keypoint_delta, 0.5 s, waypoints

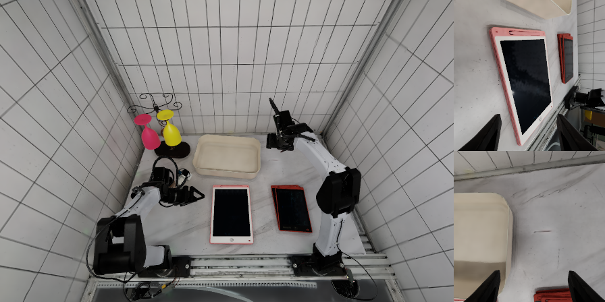R 236 691 603, 1 86 51, 99 5 -9, 71. L -134 774 367, 78 60 18, 62 -77 -15, 57. Camera 892, -1 77 63, 100 1 0

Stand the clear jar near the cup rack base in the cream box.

R500500500505501499496500500 L450441508441582565349522576
